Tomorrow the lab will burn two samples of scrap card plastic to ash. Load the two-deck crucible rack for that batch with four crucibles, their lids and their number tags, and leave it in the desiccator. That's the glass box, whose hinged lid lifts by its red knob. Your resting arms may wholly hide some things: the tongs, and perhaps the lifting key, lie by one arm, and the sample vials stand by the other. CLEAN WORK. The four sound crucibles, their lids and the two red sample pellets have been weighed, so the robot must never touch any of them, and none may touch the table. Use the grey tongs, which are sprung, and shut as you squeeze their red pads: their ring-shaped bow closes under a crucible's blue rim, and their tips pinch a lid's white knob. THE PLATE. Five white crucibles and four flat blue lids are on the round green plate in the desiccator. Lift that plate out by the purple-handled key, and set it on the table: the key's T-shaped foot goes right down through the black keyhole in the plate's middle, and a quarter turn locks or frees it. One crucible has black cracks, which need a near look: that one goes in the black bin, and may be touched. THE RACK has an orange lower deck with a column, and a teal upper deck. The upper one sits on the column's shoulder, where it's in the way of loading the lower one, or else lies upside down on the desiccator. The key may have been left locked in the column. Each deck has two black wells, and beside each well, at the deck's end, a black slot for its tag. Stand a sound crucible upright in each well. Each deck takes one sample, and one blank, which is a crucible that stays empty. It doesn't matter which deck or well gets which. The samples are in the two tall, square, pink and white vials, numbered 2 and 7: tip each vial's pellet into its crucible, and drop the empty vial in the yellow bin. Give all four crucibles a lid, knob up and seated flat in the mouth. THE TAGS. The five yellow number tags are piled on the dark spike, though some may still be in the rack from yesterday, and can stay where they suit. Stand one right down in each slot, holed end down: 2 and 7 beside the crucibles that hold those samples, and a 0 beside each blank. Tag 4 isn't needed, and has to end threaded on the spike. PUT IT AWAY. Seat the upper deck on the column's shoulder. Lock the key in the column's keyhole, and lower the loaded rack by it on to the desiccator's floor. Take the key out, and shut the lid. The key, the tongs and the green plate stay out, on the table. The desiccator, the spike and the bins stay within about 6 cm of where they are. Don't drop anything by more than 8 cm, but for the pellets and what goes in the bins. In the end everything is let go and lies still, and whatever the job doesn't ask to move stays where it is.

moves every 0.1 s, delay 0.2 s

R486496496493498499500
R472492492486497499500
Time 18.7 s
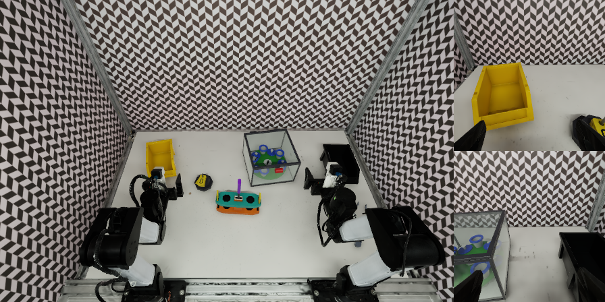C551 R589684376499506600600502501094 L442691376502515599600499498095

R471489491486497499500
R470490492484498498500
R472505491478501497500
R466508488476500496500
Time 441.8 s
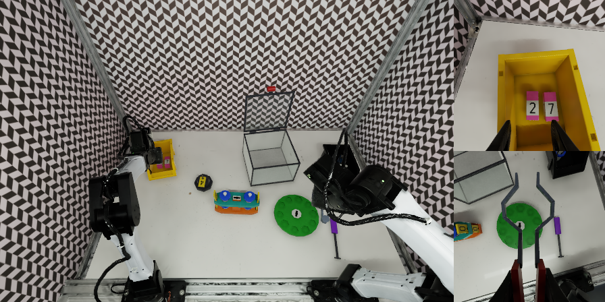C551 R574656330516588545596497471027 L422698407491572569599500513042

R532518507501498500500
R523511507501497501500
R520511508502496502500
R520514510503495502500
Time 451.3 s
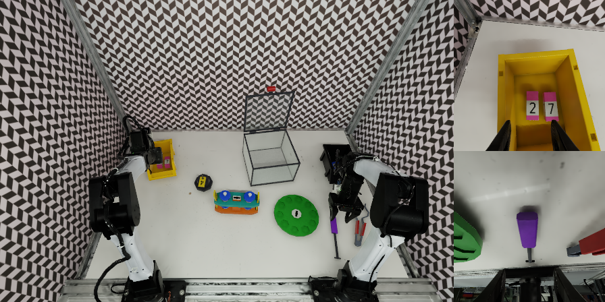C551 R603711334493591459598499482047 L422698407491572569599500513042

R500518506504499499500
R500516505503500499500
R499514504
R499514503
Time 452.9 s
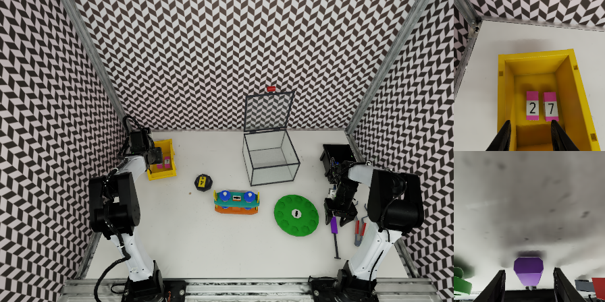C551 R603722335494592462598499482047 L422698407491572569599500513042

hold
hold
hold
R500500499500500500460
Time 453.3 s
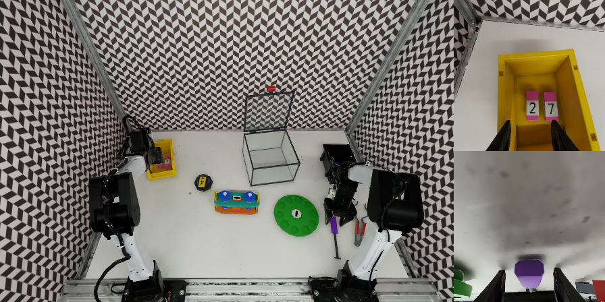C551 R603722335495593463598499482047 L422698407491572569599500513042

R500500499500500500460
R500500500500500500480
R500499500500500500487
R500499500500500500487
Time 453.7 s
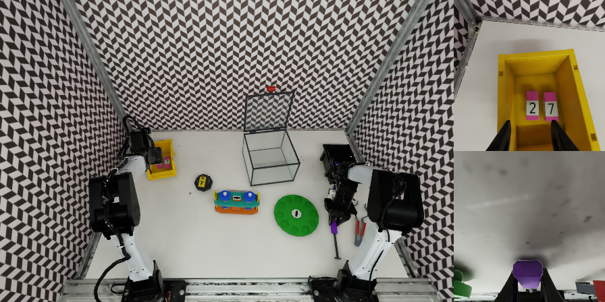C551 R603722335494593463598499482021 L422698407491572569599500513042

R500499500500500500487
R500488500
R500476500
R498461501508499499490
R497448505517499498490
R494440506524499498490
R491442503525499498490
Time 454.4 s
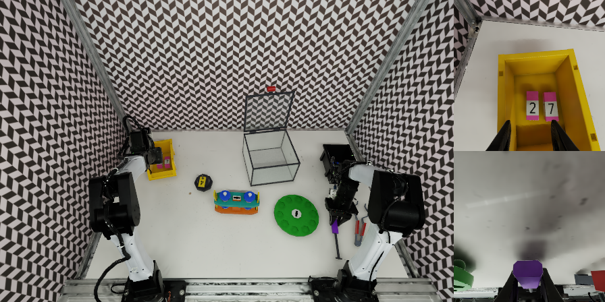C551 R603718335495593464598499482021 L422698407491572569599500513042

R486448499523499498490
R483452500522499498490
R478452502523499498490
R475451505524500498490
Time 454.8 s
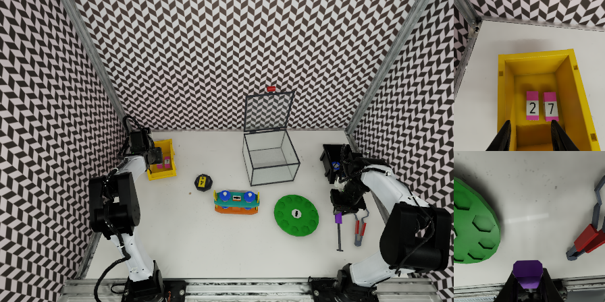C551 R600700337499600492599500484021 L422698407491572569599500513042

R471451507525501498490
R469449510527502498490
R466446514529503498490
R464442518531504497490
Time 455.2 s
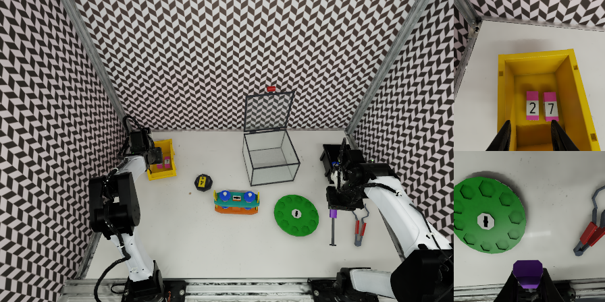C551 R590687337500599514599502489021 L422698407491572569599500513042

R460441521532505498490
R457441524533507498490
R455442526533508499490
R453442527534509500490
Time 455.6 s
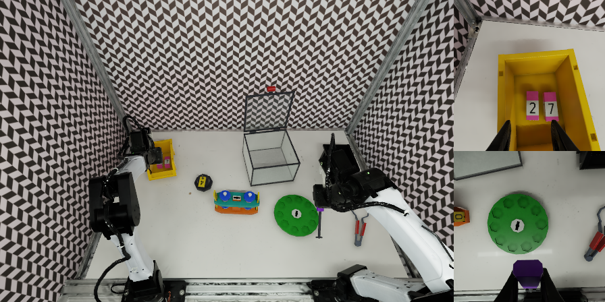C551 R575674338501594535600501495021 L422698407491572569599500513042

R458449528531510501490
R463454526528511502490
R468456525527511503490
R479462522522509504490
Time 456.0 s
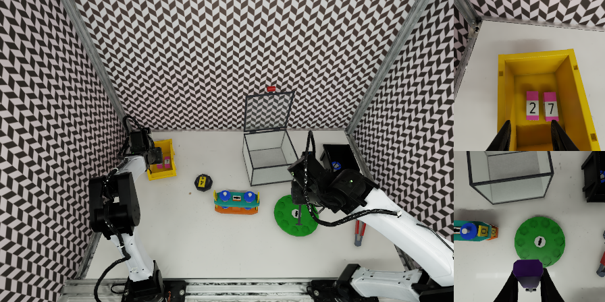C551 R557663341503583556600497498021 L422698407491572569599500513042

R477463520521508505490
R473462520521507505490
R462460519523505505490
R472466517519505505490
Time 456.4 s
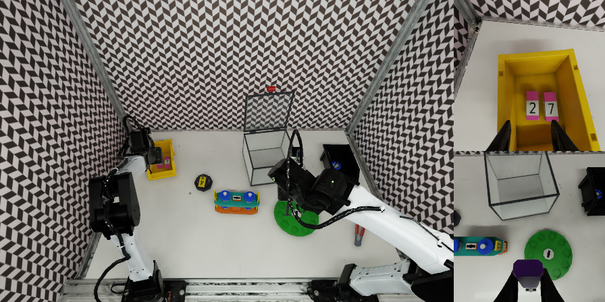C551 R548658345507575566600496494021 L422698407491572569599500513042

R473467517519505505490
R470465518520505505490
R460464518522504505490
R470468515518504506490
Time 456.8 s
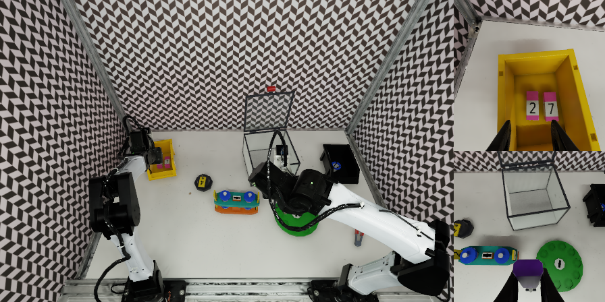C551 R538654347507567574600495495021 L422698407491572569599500513042

R471472515518505506490
R469471516519505506490
R459471516520504506490
R468475514517504506490
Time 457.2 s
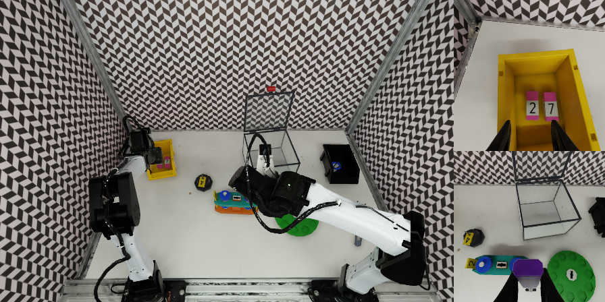C551 R527652350507559581600494495021 L422698407491572569599500513042

R472485513517504506490
R475492513518504507490
R472498513518504507490
R479508510514503505490
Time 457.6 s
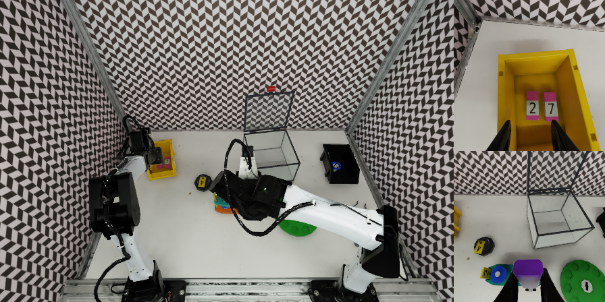C551 R516653352507551586600495495021 L422698407491572569599500513042

R488509509511503504490
R496504508509504505490
R498494507509504506490
R498492507509503506490
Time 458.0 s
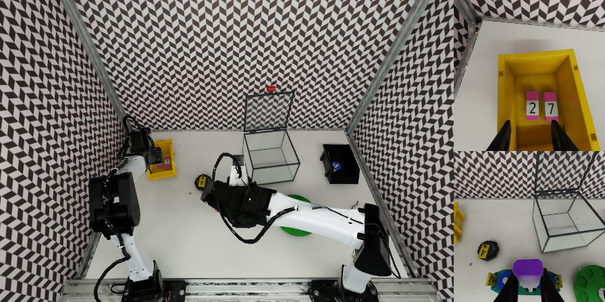C551 R510661353506545589600495495021 L422698407491572569599500513042

R499495506508503505490
R500495505507503504490
R499492505507503504490
R499492506507503504490
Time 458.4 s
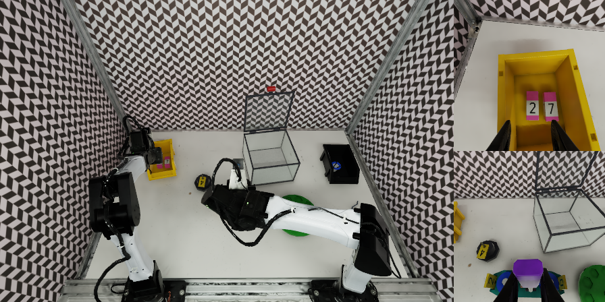C551 R510664354506544589600496495021 L422698407491572569599500513042

R500494505507503504490
R500496505507503504490
R500493505507503503490
R500489505507503504490
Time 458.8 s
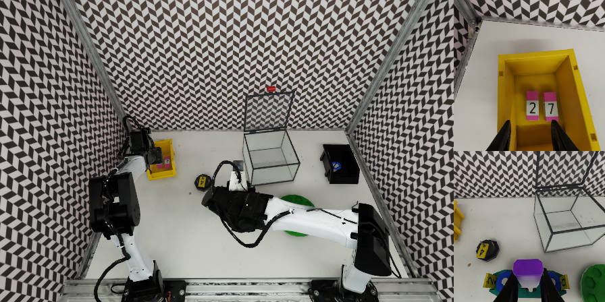C551 R510667354506544590600497495021 L422698407491572569599500513042

R499486506507503504490
R500487505507503503490
R500486505507503503490
R501487505507503502490
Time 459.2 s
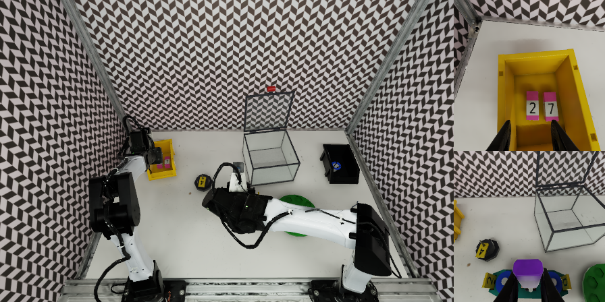C551 R510668354506544590600498495021 L422698407491572569599500513042

R501489504505503502490
R501492503504502501490
R500494501
R500496501
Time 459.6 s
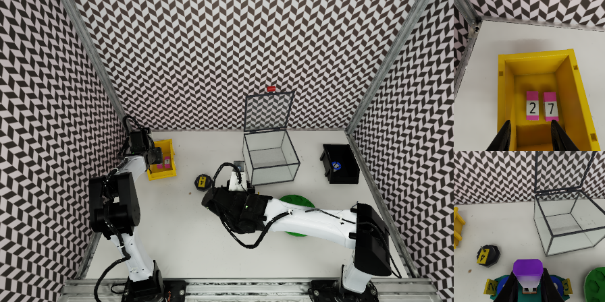C551 R510666355507540592600500493021 L422698407491572569599500513042

R500498500
hold
hold
hold
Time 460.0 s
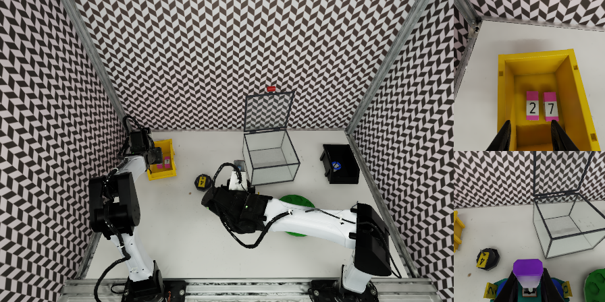C551 R510665355508538592600500492021 L422698407491572569599500513042

R499502500
R499505500
R499508501
R500511501499499501490
R501511501
R500508500
R500503501
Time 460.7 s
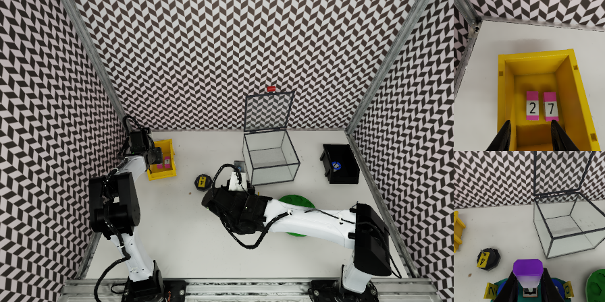C551 R510666355507538592600500492021 L422698407491572569599500513042

R500502501
R500503501
R500503500
R500503500
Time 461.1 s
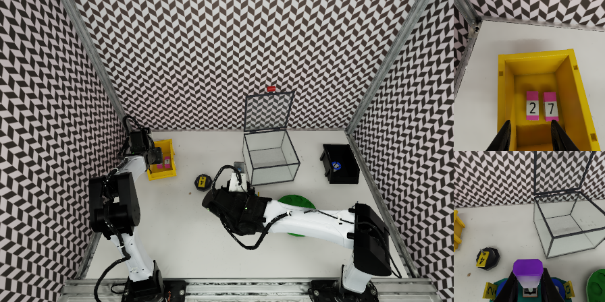C551 R510667355507537592600501492021 L422698407491572569599500513042

R501503500
hold
hold
hold
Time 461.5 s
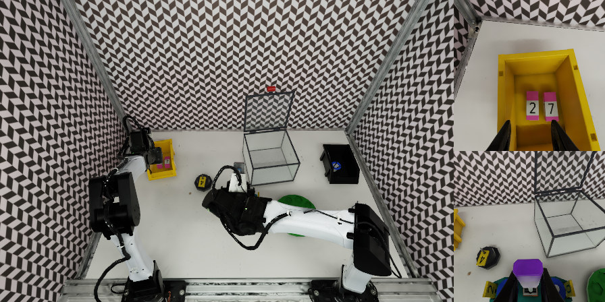C551 R510667355507538592600501493021 L422698407491572569599500513042

R500498500
R500498500
R500498500
R500498500
R500498501
R501498501
R500498500
R500498500
R500498500
R500498500
R500498500
R500498500
R500498500
R500498500
R500498501
R501498501
R501498501
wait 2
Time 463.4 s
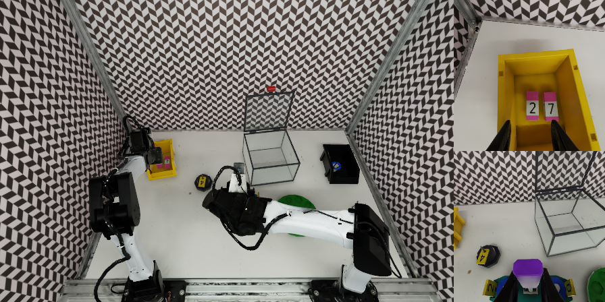C551 R510668355506539592600501493021 L422698407491572569599500513042

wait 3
R500502501
R500504501500501499490
R500505501
R500506501
R500506501
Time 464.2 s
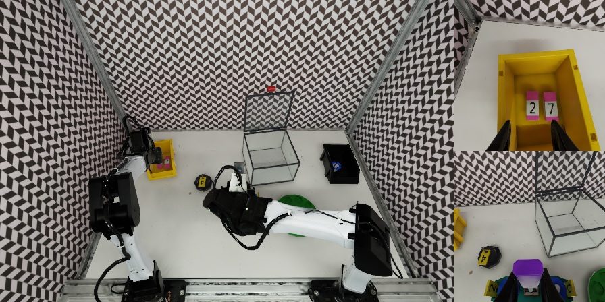C551 R510667355506538592600502493021 L422698407491572569599500513042

R501507501
R500508501
R501509501
R501510499
R501510498
R501511497
R502511497
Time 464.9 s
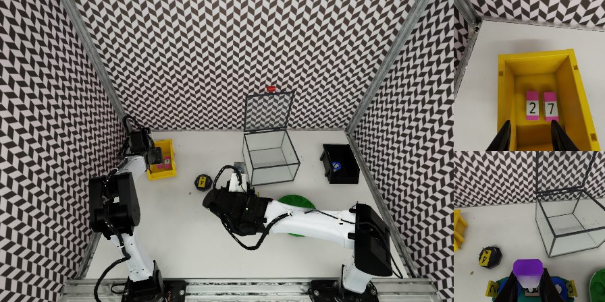C551 R509667355505538592600502493021 L422698407491572569599500513042

R502511500
R503511503
R502510504
R501511503
R502512501
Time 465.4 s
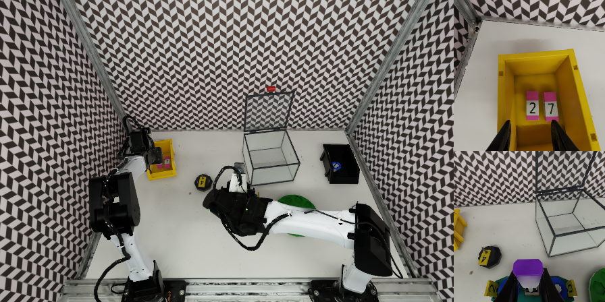C551 R509667355506538592600502493021 L422698407491572569599500513042

R502513498
R501513497
R501511498
R501510499
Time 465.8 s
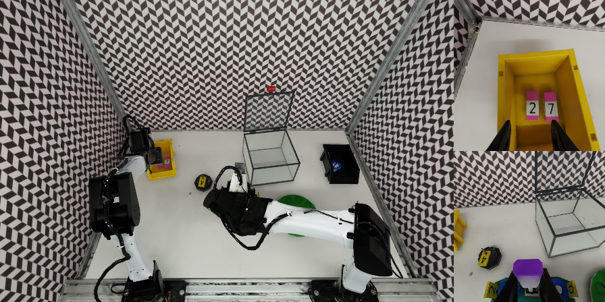C551 R510668355506538592600503493021 L422698407491572569599500513042

R501510499
R501510499
R502510499
R502509500
R501507500
R500505500
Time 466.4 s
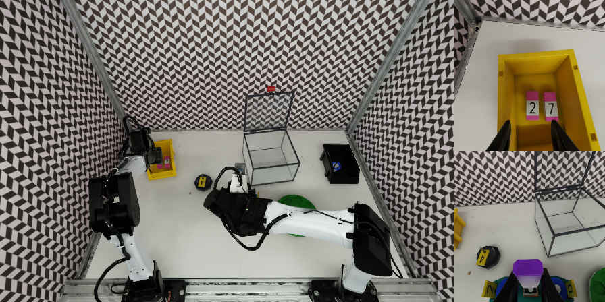C551 R510669355506538592600502493021 L422698407491572569599500513042

R500505500
R500503501
R501501500
hold
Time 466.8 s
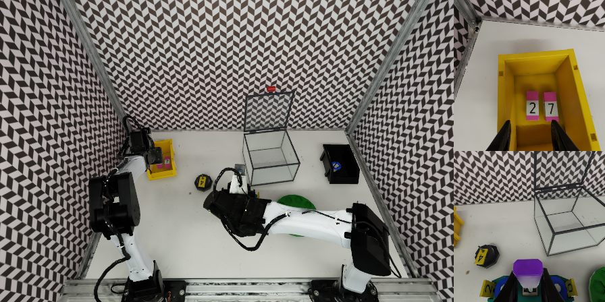C551 R510670355507539592600502492021 L422698407491572569599500513042

hold
R501505500
R500509501
R500514501
R500517501
R499519500
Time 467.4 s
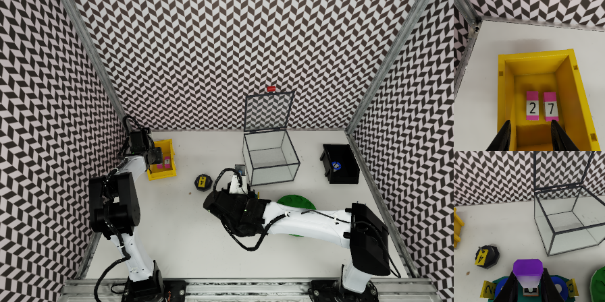C551 R510671355507538592600502492021 L422698407491572569599500513042

R499513500
R500509500
R500508500
R500509500
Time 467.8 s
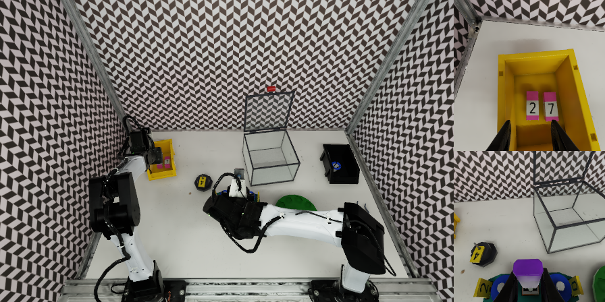C551 R510676355508538592600501491021 L422698407491572569599500513042

R499510500
R499507501
R499504500
hold
